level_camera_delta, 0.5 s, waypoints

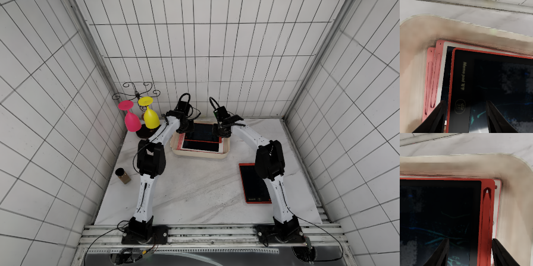R 105 781 636, -14 88 45, 98 18 -3, 50. L -76 774 661, 18 89 43, 98 -20 0, 46. Camera 892, -1 77 63, 100 1 0

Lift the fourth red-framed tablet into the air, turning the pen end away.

R491449474504473512499 L561448445504487486499
